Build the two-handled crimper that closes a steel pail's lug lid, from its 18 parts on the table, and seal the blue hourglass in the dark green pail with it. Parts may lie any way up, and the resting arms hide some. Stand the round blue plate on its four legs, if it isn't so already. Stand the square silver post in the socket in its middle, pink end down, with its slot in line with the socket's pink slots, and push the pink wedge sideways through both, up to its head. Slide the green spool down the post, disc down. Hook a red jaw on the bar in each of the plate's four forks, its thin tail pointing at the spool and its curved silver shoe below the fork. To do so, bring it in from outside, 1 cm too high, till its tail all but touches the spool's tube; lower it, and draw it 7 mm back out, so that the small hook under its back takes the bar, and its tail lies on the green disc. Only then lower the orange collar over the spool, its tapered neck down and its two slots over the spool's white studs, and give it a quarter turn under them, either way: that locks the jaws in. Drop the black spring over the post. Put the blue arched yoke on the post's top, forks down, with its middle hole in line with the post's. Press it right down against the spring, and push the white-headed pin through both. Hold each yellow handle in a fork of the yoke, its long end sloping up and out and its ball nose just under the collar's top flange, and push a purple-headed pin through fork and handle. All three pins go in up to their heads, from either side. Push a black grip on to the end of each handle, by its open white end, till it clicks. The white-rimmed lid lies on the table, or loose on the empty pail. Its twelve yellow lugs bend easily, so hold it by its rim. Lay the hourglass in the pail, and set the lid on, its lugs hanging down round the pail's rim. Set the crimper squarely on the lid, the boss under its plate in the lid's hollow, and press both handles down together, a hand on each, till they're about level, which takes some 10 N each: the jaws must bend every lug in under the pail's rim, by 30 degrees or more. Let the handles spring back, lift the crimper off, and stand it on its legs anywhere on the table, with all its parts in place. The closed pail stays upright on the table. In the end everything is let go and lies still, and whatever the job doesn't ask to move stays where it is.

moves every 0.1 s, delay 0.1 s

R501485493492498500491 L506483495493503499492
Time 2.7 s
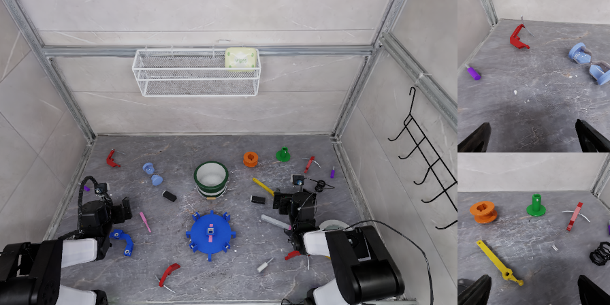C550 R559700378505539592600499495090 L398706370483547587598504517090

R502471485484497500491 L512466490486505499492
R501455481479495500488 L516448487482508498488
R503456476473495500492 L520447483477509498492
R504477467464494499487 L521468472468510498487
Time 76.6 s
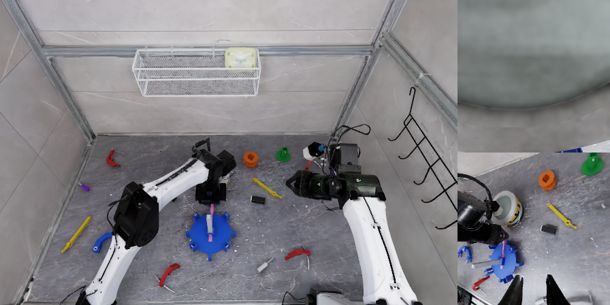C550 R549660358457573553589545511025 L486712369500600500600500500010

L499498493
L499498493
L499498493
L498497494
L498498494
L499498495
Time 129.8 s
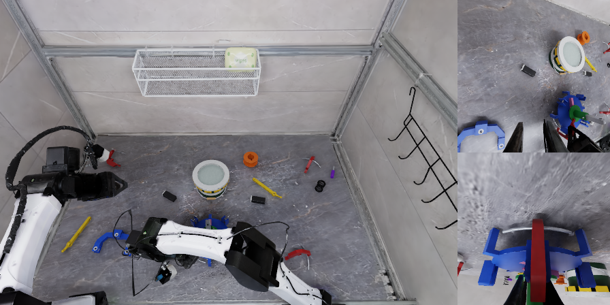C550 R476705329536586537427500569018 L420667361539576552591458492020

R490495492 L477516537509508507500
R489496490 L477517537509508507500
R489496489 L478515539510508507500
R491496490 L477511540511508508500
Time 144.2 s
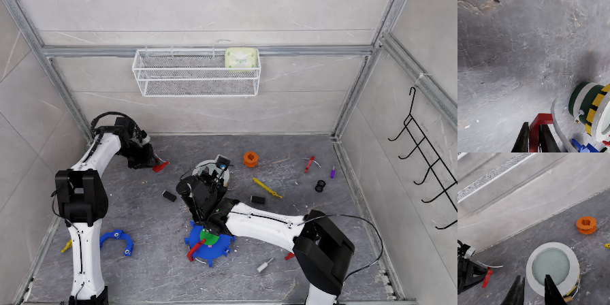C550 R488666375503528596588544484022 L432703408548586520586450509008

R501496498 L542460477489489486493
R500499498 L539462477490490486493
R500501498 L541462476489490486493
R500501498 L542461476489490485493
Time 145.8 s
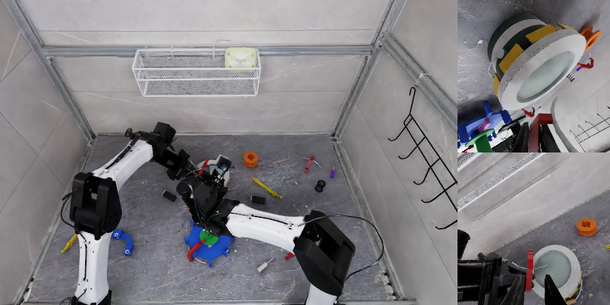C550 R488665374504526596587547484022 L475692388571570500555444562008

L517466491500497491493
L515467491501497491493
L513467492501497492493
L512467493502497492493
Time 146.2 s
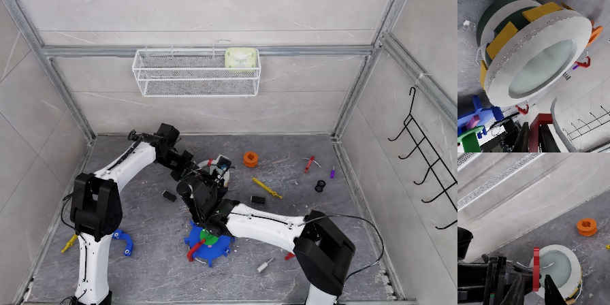C550 R488665374504526596587547484022 L479691386574568500551445566008

L512467493502498492493
L510468493502499492493
L508468494503499493493
L505469495504500494493
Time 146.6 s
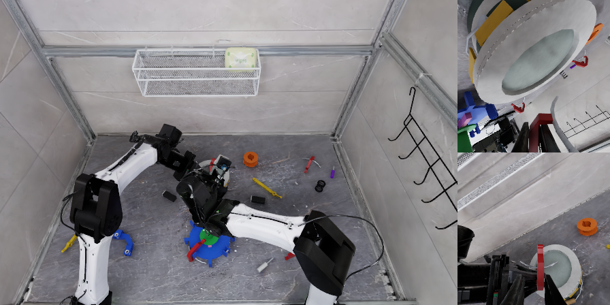C550 R488665374503526596587547484022 L481691386575566500548446569008

L504470495504500494493
L504470494504500494493
L504470494505500494493
L503472495505501495493
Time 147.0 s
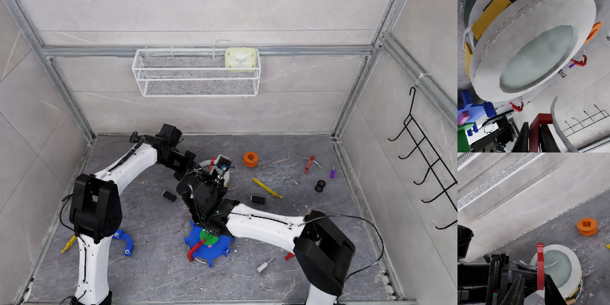C550 R488665374503526596587547484022 L482689385576565500547445569008

L503479498504501496493
L502490500
hold
L500502501
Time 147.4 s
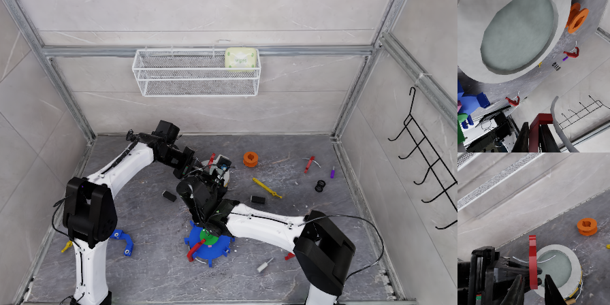C550 R488665374503526596587547484022 L482682384579561502545440567008

L500502502
L500502502
L500502501
L500502501
L500502501
L500502501
L500502501
L500502501
R500502507500500498500 L500502501
R500503513 L500502501
R498505516501500497500 L500502501
R498505518501500497500 L500502501
R495506517501500497500 L500503501
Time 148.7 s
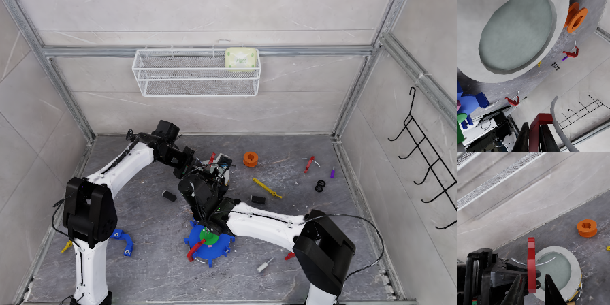C550 R489666376504526596587546484022 L483682384579561502544440567008

R494504516 L500503500
R494501516 L500503500
R495500516 L500503500
R495500516 L500503500
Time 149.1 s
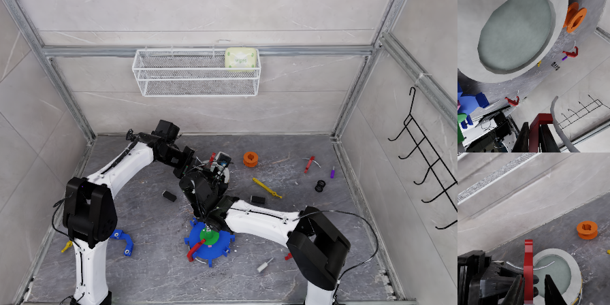C550 R489668379505526596588544484022 L483682384579561502544440566008

R495501513 L500503500
R494501511 L500502500
R494501508
R494500507
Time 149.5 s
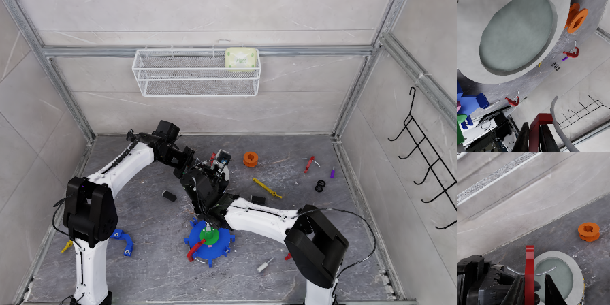C550 R489668381504526596588544484022 L483683384579561502545440567008

R495500507
R495500507
R496500506
R498500504
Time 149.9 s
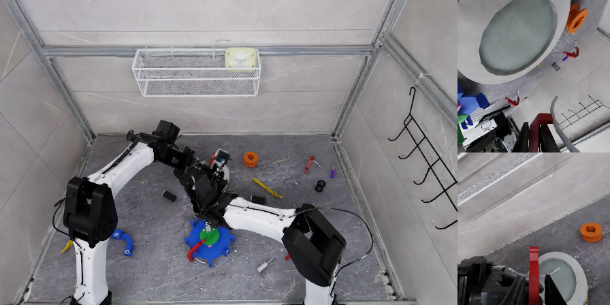C550 R488668383504526597588544484022 L483683384579561502545440567008

hold
hold
hold
hold
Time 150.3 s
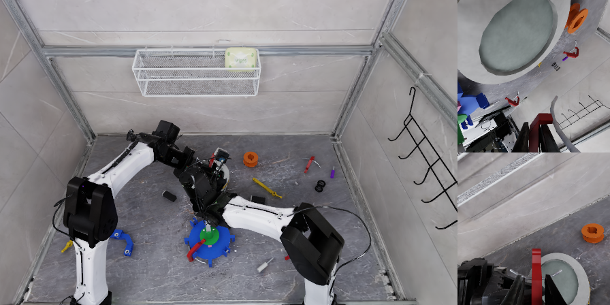C550 R487668383504525597588544485022 L483683384579561502545440567008

hold
R500501499500500499495
R500501500500500499495
R500501500500500499495
R500501499500500500495
R501500499500500500495
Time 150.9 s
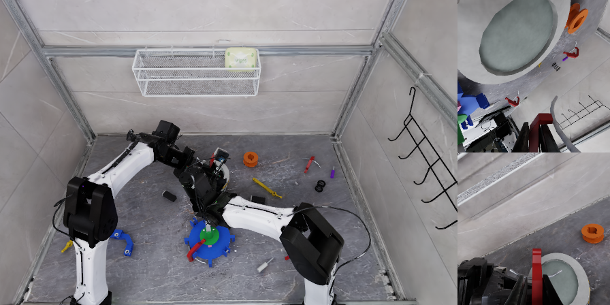C550 R487668383504525597589544485016 L483683384579562502545440567008

R500500499500500500495
R500500499500500500495
R499500499500499500495
R499499499500499501495
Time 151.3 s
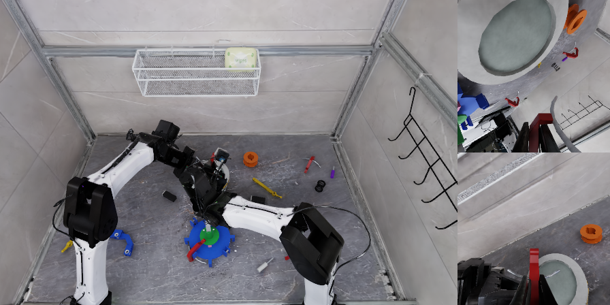C550 R488668383505525597589543484010 L483682385579562503545440567008

R499500499500499501495
R499500499500499501495
R499500499500499501507
hold
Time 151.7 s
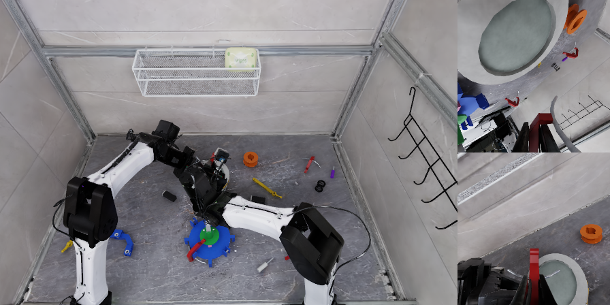C550 R488668383505525597589543484010 L483682385579562503545440567008

hold
hold
hold
R500499499500500500490 L500501499500500500514
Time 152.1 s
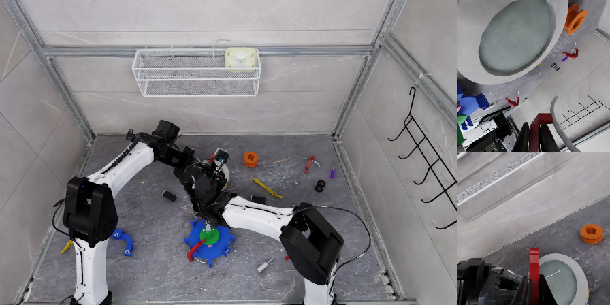C550 R488668383505525597589544484010 L483682385579562503545440566008

L500501499499500500513
L500501499499500500510
hold
hold
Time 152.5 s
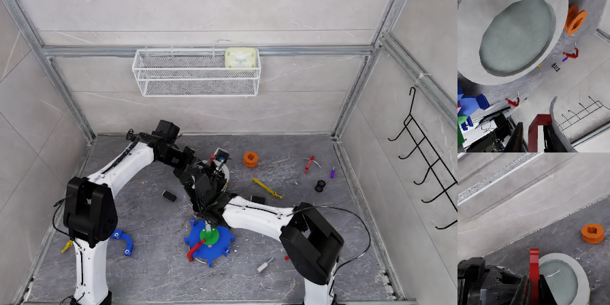C550 R487668383504525597589544485010 L482683385578562503545440566020

hold
L488491499
L476483499
R502486494499497498491 L465478493504501503500
R503472488497495496491 L458473491511502506500
R504470488497495496491 L464475490512502506500
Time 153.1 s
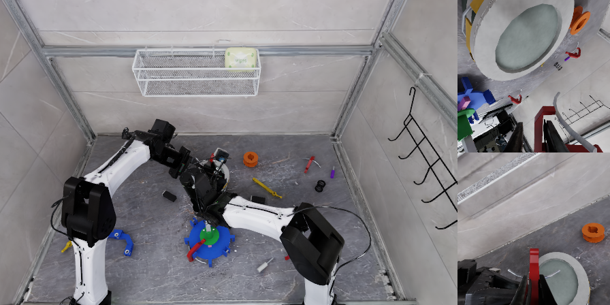C550 R487668383502527596589543486010 L478682384578563501546442567020

R508474481496492493491 L462474484517503509500
R507485474493487490491 L459476481522505512500
R505497477493488490491 L467482485518504511500
R505506473491486488491 L463481486521504513500
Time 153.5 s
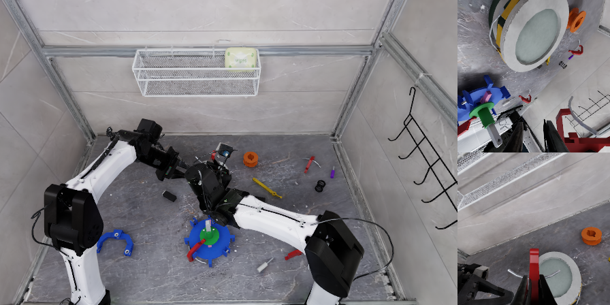C550 R490659378495530595591540492010 L468677378574567505553438558020

R504510470490484486491 L460482486523504514500
R503512475492487487491 L465487488519502512500
R504507473492485487491 L462482488521503513500
R505506471491484487491 L460481487524504514500
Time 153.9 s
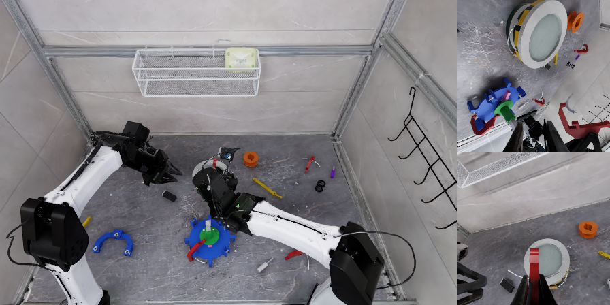C550 R491659370485538591595532502010 L460674373568572512561435545020

R505508476492487488491 L467486490520503512500
R505507472491485488491 L463483489522503513500
R506509469490483486491 L461482488524504514500
R505510474492486488491 L466486491519503513500
